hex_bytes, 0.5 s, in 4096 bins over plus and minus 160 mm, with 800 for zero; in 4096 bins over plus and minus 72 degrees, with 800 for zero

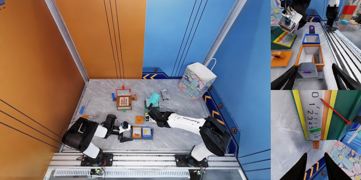R 206 806 402, 25 78 57, -2 -58 81, 43. L -30 824 286, 94 33 -6, -6 -2 -100, 85. Camera 879, 0 76 64, 100 0 0

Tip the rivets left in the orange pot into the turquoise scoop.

8008008008008008008637FE7F48427F87FF7FD113
